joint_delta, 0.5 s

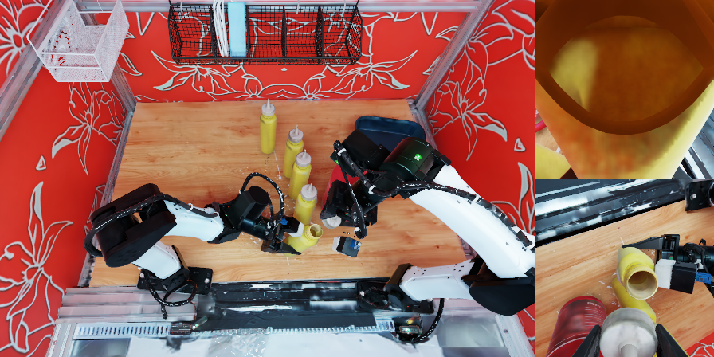R joints 53 76 89 -88 -13 -115, 113 -91 258, -4 33 -94, 19 93 32, 43. L joints -52 85 23 29 43 26, 105 -30 94, -17 -91 -39, -98 20 -4, 49. Camera -165 44 871, 51 3 -86, 8 -100 1

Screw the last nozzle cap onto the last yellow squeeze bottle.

R531526518485507499496 L500500500500500500496
